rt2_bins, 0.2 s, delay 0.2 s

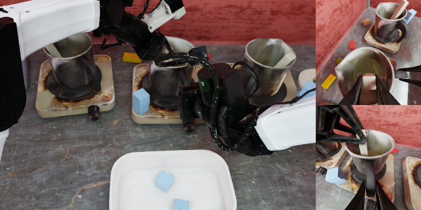R 395 -50 121, 86 30 -42, 32 -95 0, 17. L 479 0 174, 33 -68 -66, -91 -41 -3, 23. Camera -85 29 599, 67 -2 -74, 0 -100 2

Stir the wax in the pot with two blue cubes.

0 128 128 128 128 128 128 255 135 116 127 128 129 139 255
